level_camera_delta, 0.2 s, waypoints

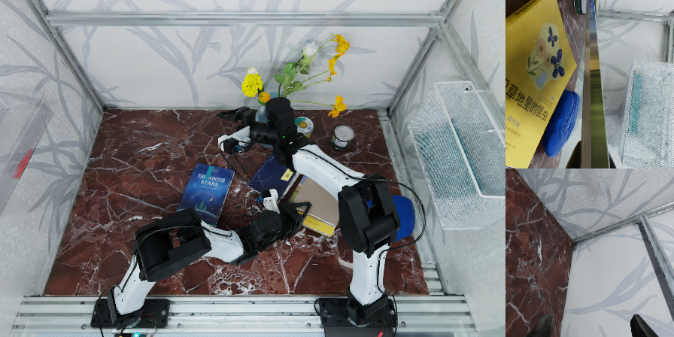R -84 654 539, -93 18 33, -1 -90 44, 56. L 160 812 365, 77 19 61, 10 -98 18, 10. Camera 921, 0 85 52, 100 0 0

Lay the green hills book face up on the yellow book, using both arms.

R499488502502499502501 L500523501499496501490
